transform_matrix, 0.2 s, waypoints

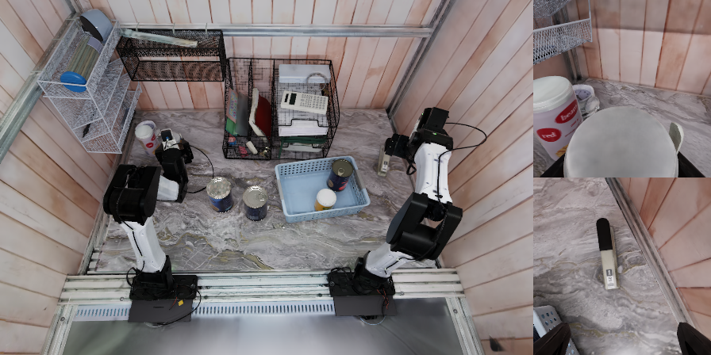R 363 -470 198, 50 -25 -83, -43 -90 1, 85. L 481 323 113, 94 29 -17, 29 -96 -1, 67. Camera -189 0 948, 53 -2 -85, -2 -100 1
right matrix: 0.754 -0.432 0.496 0.363 -0.354 -0.902 -0.247 -0.470 0.554 0.011 -0.832 0.198; gripper: 0.085
left matrix: 0.161 0.294 0.942 0.481 0.040 -0.956 0.291 0.323 0.986 -0.009 -0.166 0.113; gripper: 0.067

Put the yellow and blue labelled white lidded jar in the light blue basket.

right matrix: 0.755 -0.427 0.498 0.363 -0.353 -0.904 -0.240 -0.470 0.553 0.005 -0.833 0.198; gripper: 0.087
left matrix: 0.146 0.296 0.944 0.477 0.041 -0.955 0.293 0.308 0.988 -0.004 -0.151 0.178; gripper: 0.051
